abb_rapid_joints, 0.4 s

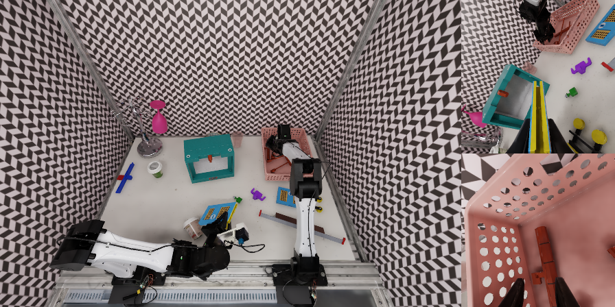R joints 0 139 111 -18 -11 34, 628 -267 53, 67 19 -71, -29 -81 -50, 32. L joints -92 81 44 5 -67 24, 147 -31 204, 91 -36 -21, -38 -50 -78, 14. Camera -119 -55 878, 64 1 -77, 0 -100 -1
T_ROB_R: MoveAbsJ [0.4,138.6,110.9,-18.0,-11.1,34.1], vmax, fine, tool0;
T_ROB_R: g_MoveTo 32.2;
T_ROB_L: MoveAbsJ [-91.8,81.4,44.4,5.5,-67.0,23.8], vmax, fine, tool0;
T_ROB_L: g_MoveTo 13.9;

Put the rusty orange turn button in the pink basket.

T_ROB_R: MoveAbsJ [1.7,130.1,109.1,-21.7,-9.4,33.5], vmax, fine, tool0;
T_ROB_R: g_MoveTo 32.7;
T_ROB_L: MoveAbsJ [-85.1,66.6,39.0,-6.6,-57.0,10.0], vmax, fine, tool0;
T_ROB_L: g_MoveTo 0.0;
